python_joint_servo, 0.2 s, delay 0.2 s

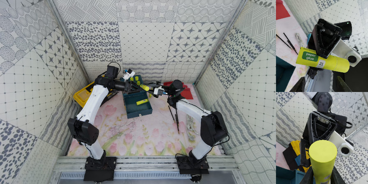R joints 24 98 71 46 -62 -35, 354 16 380, 5 99 16, 63 -15 76, 24. L joints -17 98 107 -58 68 -14, 332 54 381, -3 -96 -27, -45 -22 86, 46. Camera -110 63 901, 63 -1 -77, -1 -100 0
right.servo_j([0.418, 1.713, 1.237, 0.811, -1.081, -0.607])
right.gripper.move(0.024)
left.servo_j([-0.289, 1.719, 1.864, -1.019, 1.187, -0.246])
left.gripper.move(0.046)

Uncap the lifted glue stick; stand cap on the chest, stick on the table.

right.servo_j([0.414, 1.716, 1.233, 0.791, -1.066, -1.329])
right.gripper.move(0.000)
left.servo_j([-0.292, 1.713, 1.869, -1.034, 1.216, -0.731])
